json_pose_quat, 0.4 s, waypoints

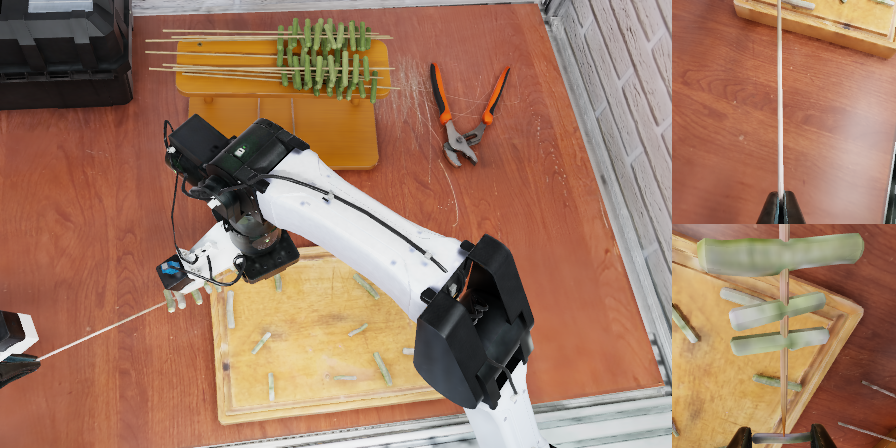R 282 5 110, -1 -1 -100, 89 45 -1, 30. L 157 268 104, 30 -64 -71, -90 -43 1, 1. Camera -4 -5 872, 40 -11 -91, -5 -99 10
{"right": {"position": [0.282, 0.005, 0.110], "rotation": [0.002, -0.523, -0.852, 0.005], "gripper": 0.030}, "left": {"position": [0.157, 0.268, 0.104], "rotation": [0.207, 0.783, -0.492, 0.320], "gripper": 0.001}}

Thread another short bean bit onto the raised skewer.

{"right": {"position": [0.272, 0.023, 0.108], "rotation": [0.005, -0.530, -0.848, 0.003], "gripper": 0.027}, "left": {"position": [0.157, 0.269, 0.104], "rotation": [0.206, 0.784, -0.490, 0.321], "gripper": 0.000}}
